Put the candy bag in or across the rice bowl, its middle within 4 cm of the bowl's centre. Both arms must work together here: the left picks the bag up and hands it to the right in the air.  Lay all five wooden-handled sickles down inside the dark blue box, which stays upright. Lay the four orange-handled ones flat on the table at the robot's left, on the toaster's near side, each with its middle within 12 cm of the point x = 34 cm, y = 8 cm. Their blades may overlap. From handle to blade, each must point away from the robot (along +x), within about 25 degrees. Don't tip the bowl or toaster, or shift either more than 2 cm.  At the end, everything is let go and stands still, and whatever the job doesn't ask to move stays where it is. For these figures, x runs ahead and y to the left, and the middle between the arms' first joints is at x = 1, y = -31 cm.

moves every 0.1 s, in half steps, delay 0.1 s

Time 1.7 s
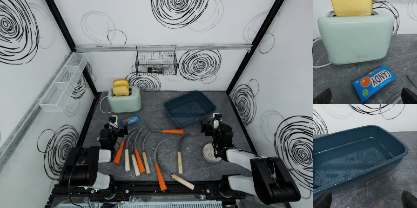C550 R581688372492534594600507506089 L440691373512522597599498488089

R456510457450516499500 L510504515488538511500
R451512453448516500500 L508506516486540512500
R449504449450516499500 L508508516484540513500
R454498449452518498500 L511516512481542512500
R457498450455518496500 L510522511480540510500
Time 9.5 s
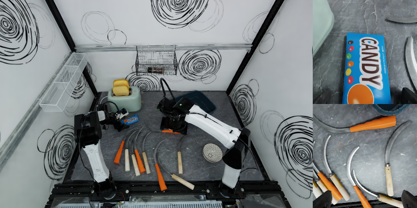C550 R522673346496599516597508476089 L445719390567566534545501411089

R506506504463536519500 L500516496496496502460
R505506502461538520500 L500504496496498502460
R504504500461538520500 L500494496496498502460
R503504501462538522500 L501468493496498502460
R503502501462538522500 L502442495499498503460
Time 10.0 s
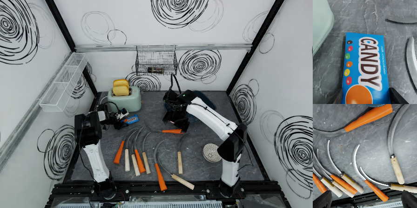C550 R524673350488599500587511452089 L445719390567566534545500411056

R501502502462536522500 L513418486
R501500502462536522500 L526396480504496503490
R498500496468526516500 L524406485505496502490
R494502492470524515500 L533422472503494501490
R490502489472524515500 L542442458498492501490
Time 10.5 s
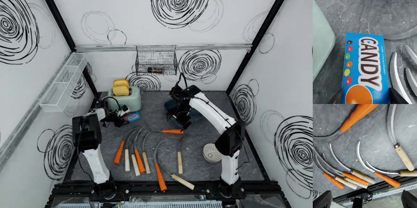C550 R526674353477596487574509433089 L449707388567566534544502410056

R490504489472524516500 L548448449496492500490
R485510488472526516500 L554440452498492501490
R480516483472526515500 L553436459503490501490
R474520480472524515500 L551444458503490501490
R475516481478520514500 L554456457503488501490
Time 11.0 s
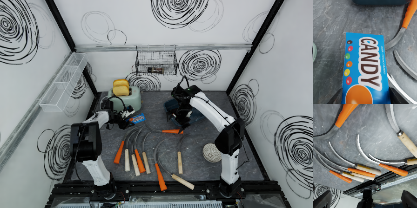C550 R524676352468593479563504422089 L461698377567567532545498411056

R477512485482516514500 L555464458505488502490
R479508486486514512500 L553470459505486502490
R485500488489510510500 L555474463507486501490
R488494490491506509500 L556478465507486501490
R493492490493504508500 L557480466509486500490
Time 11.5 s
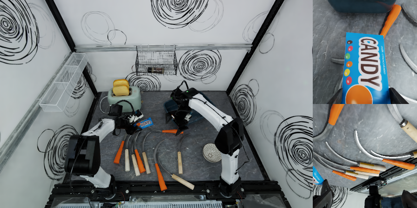C550 R521679351464590475556500417089 L475695365566569531545496411056

R495492489495502507500 L558480468509484500490
R495492489495502507500 L557476471511482499490
R495492489495500507500 L556474474512482496490
R495492489495500507500 L556470474512482496490
R496492488495500507500 L556466474512480496490
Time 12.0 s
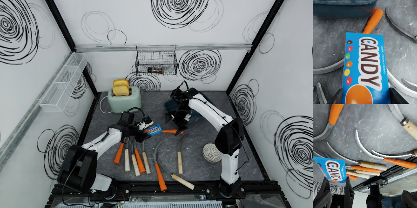C550 R521679351463590476555500416089 L489695353565570530546496411056

R496492488495500507500 L555464476512480496490
R496492488495500507500 L532468493511480495490
R496492488495500507500 L524468499511480495490
R496492488495500507500 L522470500511482495490
R497494490496500506500 L527468495512484494490
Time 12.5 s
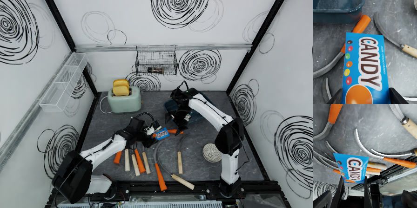C550 R521679351463589475555500416089 L498693346563571532548496413056

R498494492 L527468495512486494490
R498492496 L519468502512486494490
R499488498 L513470509512486494490
R499488498 L512468510512486492490
R499488498 L512466510513488491490
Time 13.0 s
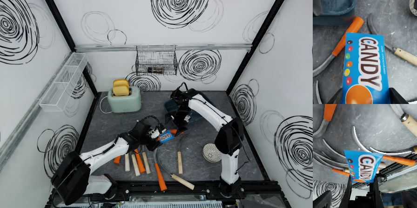C550 R520679350461588473555498416089 L504692341561572533550497414056

R500488500 L512464510513488491490
R502488499 L514464511513490491490
R502488499 L513464512513490491490
R500488500 L510464515513490491490
R499488498 L507462519514490488490
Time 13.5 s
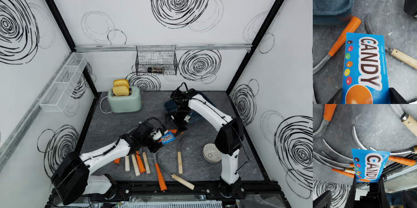C550 R520679350461588473555498416089 L506692339560573533551497414055

R499488498 L504462521514490488490
R502488499 L504462521514492488490
R502488499 L504462521514492488490
R502488499 L504464521515492490490
R499488498 L504464521515492490490
R499488498 L504464521515492490490
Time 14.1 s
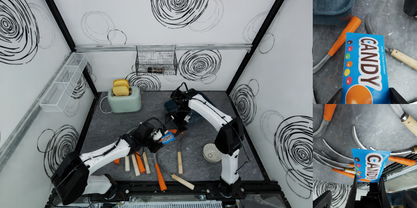C550 R520679350461588473555498416089 L506692339560573534552497415055

R499490498 L506462520514492488490
R500492500 L506462520514494488490
R500492500 L505468518512494489490
R502492499 L503474514510496493490
R502492499 L502478513508496494490
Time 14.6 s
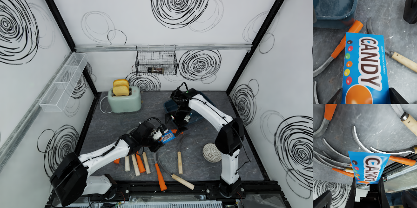C550 R520679350461588473555499416089 L507690340561571536553498415055

R502492499 L502478513508496494490
R499492498 L502478513508496494490
R499492498 L502478513508496494490
R500494500 L502478513508496494490
R500494500 L502478513508496494490
R500496500 L503482510506496495490
R500496500 L502490508504496495490
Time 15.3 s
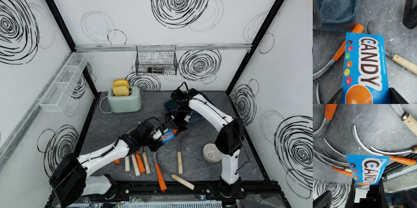C550 R520678350461588473555499416089 L507689340561569538553499415055

R500496500 L501496506
R500496500 L500496504
R500496500
R500496500
hold
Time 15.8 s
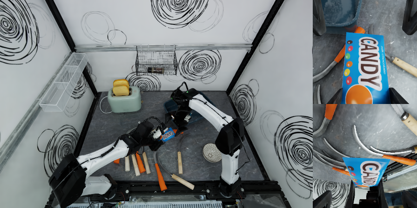C550 R520678350460588473555499416089 L507688341562568540554499416055

hold
hold
hold
L497504499
L499506498
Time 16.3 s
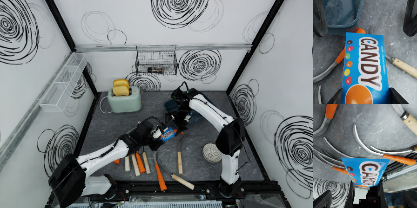C550 R520678350460588474555500416089 L507687341563567540554500416055

L499506498
L499504498
L499504498
R496516497 L499504498
R493534495 L499504498
R485552492 L499504498
R475560490 L499504498
R472550494
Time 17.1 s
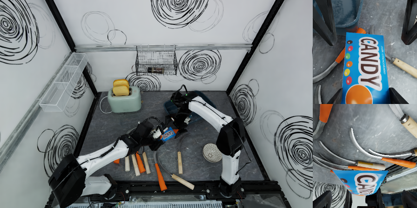C550 R521682349461588472555498416089 L507687341562567541555500416055

R474536498
R479520504505504504500
R484514504504504503500
R490508503
R492506502
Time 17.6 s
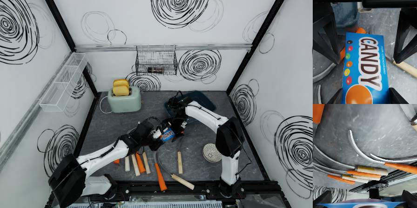C550 R517690347460588473555499417089 L507687341562567540555500416055

R496504500501502502460
R497504499500500500460
R498502496500500500460
R497500499500502500460
R497500499500502500460
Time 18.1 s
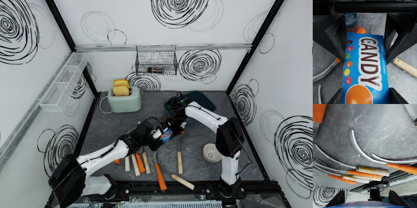C550 R516691347460588474555500417057 L507688341562567541555500416055

R497500499500502500460
L500502500501502502525
L500502500501502502525
L500502500498500501522
hold
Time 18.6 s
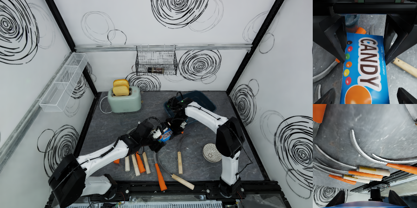C550 R516691347459588474554500416057 L507688341562567541555500416078

hold
hold
R507500501 L495488498501500502510
R512500505 L490476494501500502510
R522500513 L480450488501500502506
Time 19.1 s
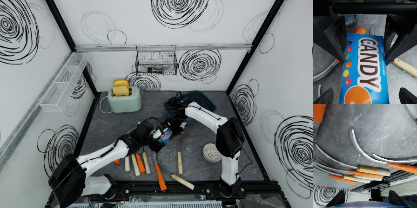C550 R516691347459588474554500416057 L507688341562567540555499416085

R531500518 L471422483
R531500518 L476424488
R549500513499494498490 L461440484496496502500
R562500507499490498490 L442464483488490508500
R582500494499486498490 L424492483481482512500
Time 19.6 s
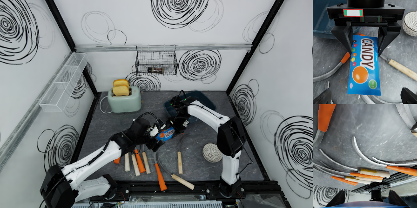C550 R520691350459588475553501415057 L504676339563565542555501417088

R596500480499482498490 L420504485480478510500
R594498472499480498490 L424518487479476511500
R590498470499476498490 L425530489479472511492
R592500469499476498490 L423538490477470512492
R596504464498474496490 L420544489477470512495
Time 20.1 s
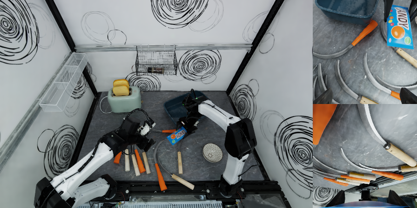C550 R535690348460587473558501419057 L491675338554571544566497425085

R575504471498478496490 L438538489480476510500
R575502471498478496490 L438538489480478508480
R578502469498476496490 L435538488480476508480
R595504462495476496490 L425540489478472509489
R577502470495480496490 L444534484481480507500
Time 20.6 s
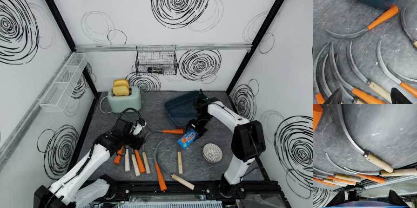C550 R551691344463588470566502425057 L477681339541579546579494439062

R575500466495478496490 L444534484481478507481
R578502464495476496490 L438536484481476507481
R593502457495476496490 L426540486478472509489
R576500464494480496490 L444532486481478507500
R575500462494476496490 L444534484481480507491
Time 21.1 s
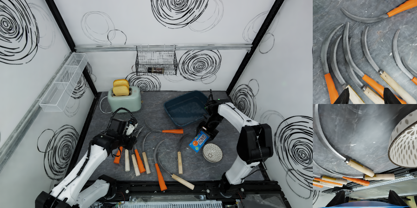C550 R566691340466588468572502431057 L465686338531584545588492453043

R579502462494474496490 L439540482480478508491
R592502455492474497490 L424546483476472510495
R590512456492476497490 L421550482474470511500
R576520459492476497490 L423552481474472511500
R558524464490476498490 L431550479476478510500
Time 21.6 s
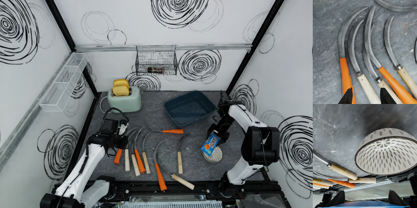C550 R581692335470589466578502437057 L453691339520589541595492471035

R538522474493482499490 L447550480480484508500
R525520483495486498490 L464548482483490506500
R516520487495490498490 L474546484488494506500
R513518491496492500490 L479538490491496505500
R512516492496494500490 L481530494493496504500
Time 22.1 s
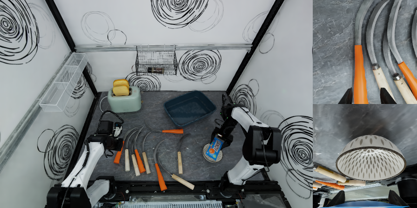C550 R585696332472589463582502443057 L444699337513593534598493482035

R512512492493496499490 L485522497495496503500
R510508493493496499490 L491520496
R510506493493496499490 L492522493
R509506491493496499490 L494526492
R509506491491496500490 L494528492
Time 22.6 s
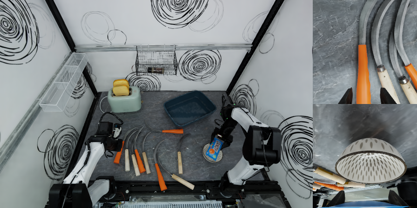C550 R586697333472589464582502443057 L443703337511593534599494484035

R509506491491496500490 L494524492
R508506489491496500490 L495516494
R508506489491496500490 L495510494
R509506491491496500490 L495510494
R508506489491496500490 L495510491
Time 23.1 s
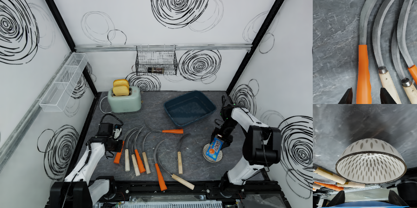C550 R586697333472589464582503443057 L443705337511593535599494484035

R510506488491498500490 L495510489494500501500
R508506489491498500490 L495510489494500501500
R508506489490498498490 L495510489494500501500
R508506489490496498490 L496510488494500501500
R508506489490496498490 L496510488494500501500
R508506489491496500490 L496510488494500501500
R508506489491496500490 L496510488494500501500
R508506489491496500490 L496510488494500501500
R508506489491498500490 L495510489494500501500
R508506489491498500490 L497508490
R508504489491498500490 L498504492
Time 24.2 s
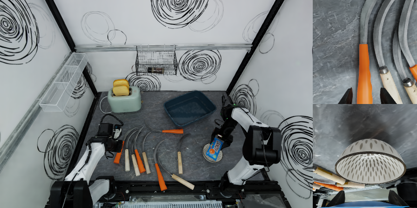C550 R586697333472589464583503444057 L442705337511593534599494484035

R506504490491498500490 L499502494
R506504490491498500490 L499504494
R506504490490498498490 L499504494
R506504490490498498490 L499502494
R506504490491498500490 L499502494
R504504491491498500490 L499502494
R504504491491498500490 L499502494
R504504491491498500490 L499502494
R504504491491498500490 L499502494
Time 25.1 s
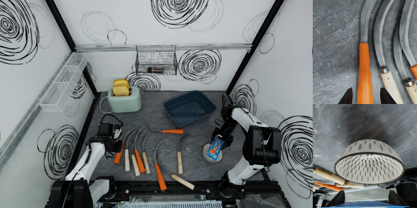C550 R586697333473589464583502444057 L442706337511594533599494484035

R504504491491498500490 L500502496
R504504491491498500490
R503502492493498499490
R501498493
R502496495
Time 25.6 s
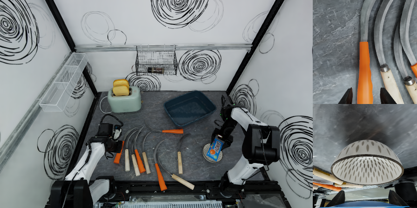C550 R587698332473588461583501445057 L442706336511594533599494484035

R500496496
R499502494 L500516504
R496508493 L499532512
R494516492 L501552520
R492524493 L503558532505498502500
R493528499 L504546538510498502500
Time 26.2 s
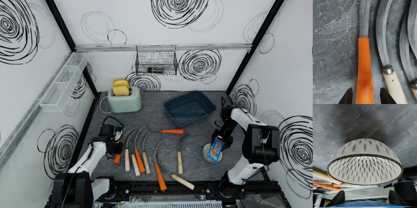C550 R587699331473588460583500445057 L442713335511596528599494484035

R495530503 L504530543513498500500
R496536505 L505514540515498499500
R496540506 L507508535513498500500
R496536506 L506506526511498499500
R496530509 L506508521508498498500
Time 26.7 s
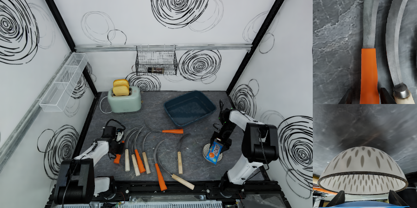C550 R586704330473587459583499445057 L442720338510595529599495485035

R496524509 L506506517506498499500
R496520506 L507510514
R496516505502502499514 L507508510502500499465
R497510504502502499512 L505508506501500497465
R497508504500502500511 L509506500499500498477
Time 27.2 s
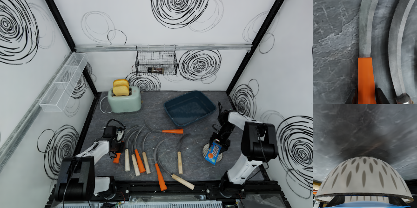C550 R586707330474588460583500445057 L441720341508594533599496485023

R496506502 L509506500499500498477
R496506502 L507506501499500498477
R496506502 L507506501
R496496502 L508496498
R496484502 L508484498
R496458502 L505458497
R495432503502502499500 L504430498
R487410502511500499500 L486404507503496496490
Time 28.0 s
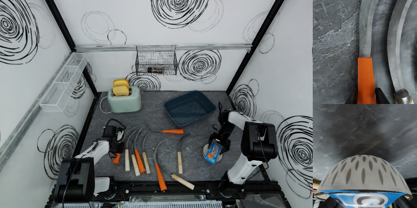C550 R586706330473587459583499445068 L441718340508595531599496485023

R479400495518498500500 L468392512504492498490
R470410486525496501500 L446410509501490497490
R463424485526494502500 L439430504496490497490
R462440488526496502500 L440446501495492496490
R456456489528494502495 L438460507497492495490
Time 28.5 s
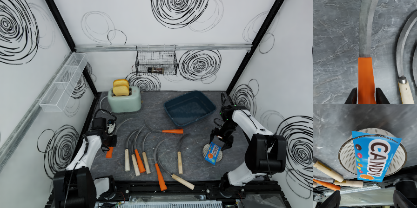C550 R583691330476593471586506449068 L431702343504594534600497495023

R453466491530494501495 L433470514500492496490
R450472490532494501500 L430476518503492496490
R445482494534494501492 L427482524505494497490
R443490498534494501492 L424484528507492496490
R440494501535494498495 L422488531508492498490
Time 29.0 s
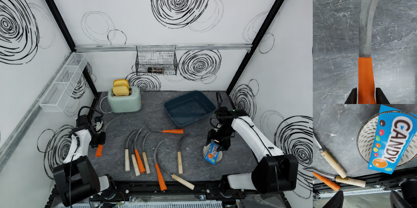C550 R575686326479596483590512458060 L417699343502595531600497505023

R432496503541494497492 L423500535508492498490
R426496504547492496492 L425512538511492499490
R446494512539498498500 L448508535512496501490
R444492518542500499492 L467508532513500503490
R435494518547500499492 L481504532515502503490
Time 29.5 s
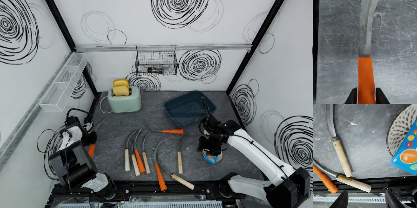C550 R561686321483598500595517474047 L401704345500596528599495515023

R419506508553492498491 L486502530514502502490
R416512511556494500495 L491502522511502499490
R441506526547504503500 L497498517508502498490
R447518532544506507500 L501496515508504498490
R448528534543506509500 L502496513507502496490
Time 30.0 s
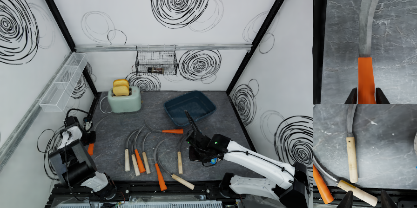C550 R549691316487597520598515491037 L399705347498595531599497515023

R444538522540502509500 L502496513507502496490
R447534525535502511500 L502496513505502497490
R453524531532506515500 L502496513505502497490
R460518532526506516500 L502496513505502497490
R464514527523506515500 L502496513505502497490
